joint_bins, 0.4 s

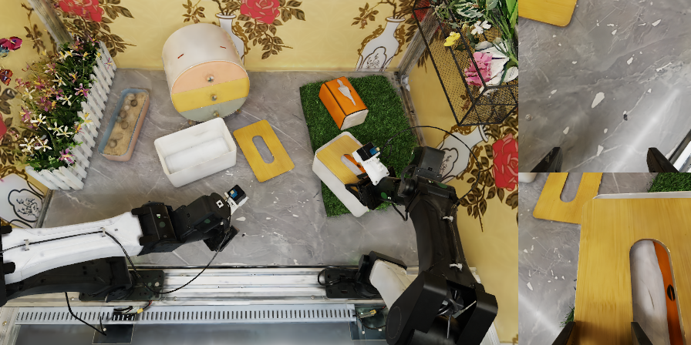R joints -21 59 35 -43 -37 -47, 238 -287 126, 51 45 -73, 60 -79 -7, 44. L joints -67 68 37 -25 -9 -14, 141 45 100, 36 -43 -83, -77 -64 0, 64. Camera -103 -20 846, 46 -2 -89, -1 -100 2

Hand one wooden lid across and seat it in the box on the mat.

131 131 129 132 129 132 81 128 128 128 128 128 128 173
